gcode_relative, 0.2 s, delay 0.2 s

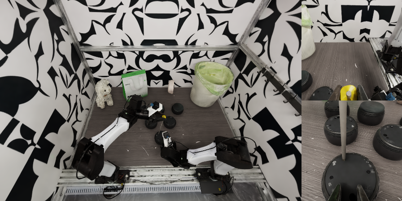R 201 -13 57, 84 27 -48, 32 -95 2, 22. L 253 2 266, -5 -98 -21, -100 5 0, 22. Camera -129 98 898, 63 -3 -78, -2 -100 2

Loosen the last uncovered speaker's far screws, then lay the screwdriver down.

T1 G91 G1 X-0.8 Y0.8 Z0.0 A0.0 B0.0 C0.0 S22.0
T2 G91 G1 X-4.8 Y5.8 Z-1.5 A-1.2 B-2.0 C0.3 S0.0
